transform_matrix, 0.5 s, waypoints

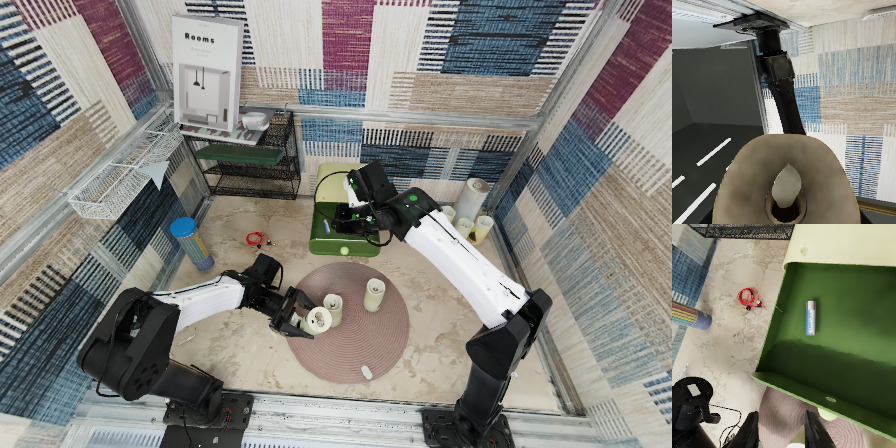R 364 18 294, 48 48 -74, 30 -88 -38, 30. L 163 65 163, -33 -94 -8, 93 -33 13, 52. Camera -99 6 817, 66 3 -75, 7 -100 1
right matrix: 0.826 0.303 0.476 0.364 0.043 -0.875 0.482 0.018 0.562 -0.377 -0.736 0.294; gripper: 0.030
left matrix: 0.149 0.934 -0.325 0.163 0.027 -0.333 -0.943 0.065 -0.988 0.132 -0.075 0.163; gripper: 0.052

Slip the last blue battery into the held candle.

right matrix: 0.631 0.409 0.659 0.443 0.261 -0.912 0.316 0.041 0.730 -0.027 -0.682 0.277
left matrix: 0.150 0.934 -0.325 0.162 0.029 -0.332 -0.943 0.065 -0.988 0.132 -0.077 0.163; gripper: 0.011
